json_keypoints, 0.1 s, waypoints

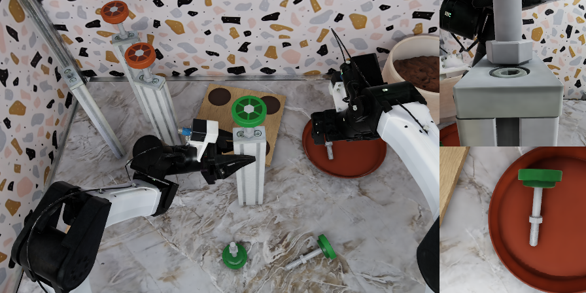R 455 -192 160, 36 13 -92, 16 -98 -8, 86. L 353 3 249, 7 -99 15, -100 -8 -1, 36. Camera 0 -10 853, 51 10 -85, 6 -100 -8
{"right": {"points": [411.6, -207.8, 270.9, 446.3, -139.6, 164.2, 463.8, -244.2, 156.1]}, "left": {"points": [344.0, 121.3, 230.7, 324.9, 0.9, 248.9, 381.0, 5.2, 249.5]}}

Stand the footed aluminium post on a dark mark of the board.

{"right": {"points": [475.3, -235.3, 217.1, 506.5, -157.3, 115.8, 526.5, -262.0, 98.8]}, "left": {"points": [344.6, 121.4, 228.7, 324.9, 1.2, 247.0, 380.5, 5.0, 247.1]}}
